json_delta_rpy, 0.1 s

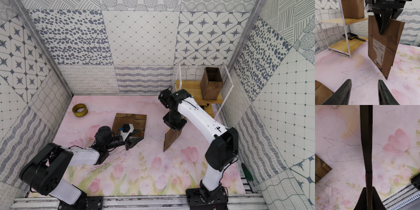R 284 -163 200, 5 -6 -100, -72 -70 1, 4. L 279 15 165, 31 -94 -12, -95 -31 -2, 44. Camera -133 -28 888, 64 -7 -76, -7 -100 2

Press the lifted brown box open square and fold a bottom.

{"right": {"position": {"x": 0.0, "y": 0.0, "z": -3.4}, "grip": 0.00}, "left": {"position": {"x": -6.6, "y": -11.1, "z": 1.2}, "rotation": {"roll": -1.2, "pitch": -0.4, "yaw": 3.4}, "grip": 0.48}}
